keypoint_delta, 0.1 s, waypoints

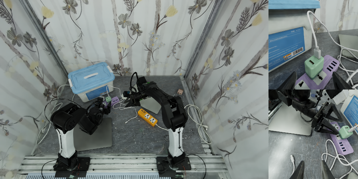R -54 746 473, -79 59 -17, -25 -6 97, 29. L -218 815 534, 24 18 95, 97 1 -25, 62. Camera 887, 0 78 63, 100 0 0

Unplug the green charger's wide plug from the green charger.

R485514531496488487495495497 L504508512505501499496501502
